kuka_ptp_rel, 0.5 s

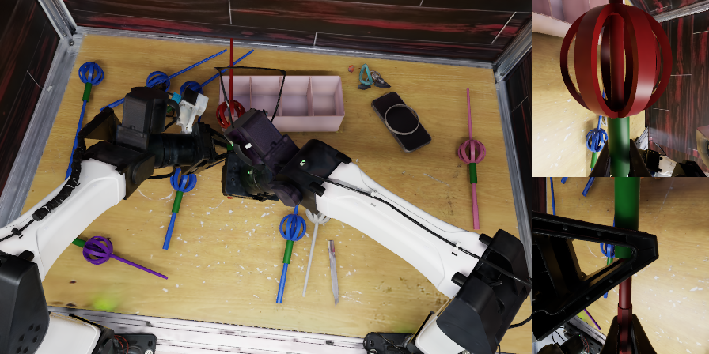R joints 49 102 88 -43 -7 52, 285 56 178, 27 50 -82, 6 -86 -50, 11. L joints -19 92 61 -11 45 -45, 351 56 177, 26 -84 -47, -7 -50 86, 15. Camera 1 6 846, 40 -2 -92, 0 -100 2

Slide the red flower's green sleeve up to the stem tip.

R: PTP_REL {A1 5.21, A2 -5.19, A3 -6.80, A4 1.84, A5 3.22, A6 4.66}
R: GRIP(8.5)
L: PTP_REL {A1 1.94, A2 7.73, A3 9.75, A4 -3.30, A5 1.47, A6 1.77}
L: GRIP(14.5)
